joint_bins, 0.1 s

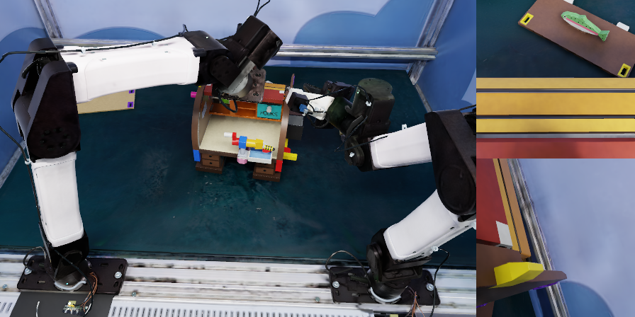R joints 11 78 26 50 -20 -68, 373 -170 198, 85 52 -7, 26 -31 91, 0. L joints -53 104 93 -38 -33 -33, 355 -20 210, 74 -10 -66, -14 -99 0, 40. Camera -296 -34 686, 67 3 -74, 4 -100 0

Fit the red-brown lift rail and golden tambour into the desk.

128 128 128 128 128 128 0 127 125 122 135 126 130 0
